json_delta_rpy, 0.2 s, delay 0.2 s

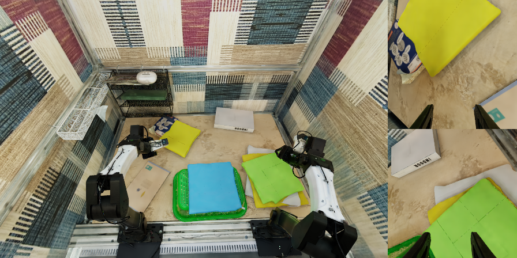R 291 -381 184, 66 7 -74, -35 -85 -39, 50. L 382 268 125, 49 -25 -83, -86 -26 -43, 50. Camera -112 60 890, 63 -1 -77, -3 -100 -1

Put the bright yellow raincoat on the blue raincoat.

{"right": {"position": {"x": -0.1, "y": 0.6, "z": 0.3}, "grip": 0.56}, "left": {"position": {"x": 10.5, "y": -14.1, "z": -8.1}, "rotation": {"roll": 5.1, "pitch": -2.0, "yaw": -10.4}, "grip": 0.60}}
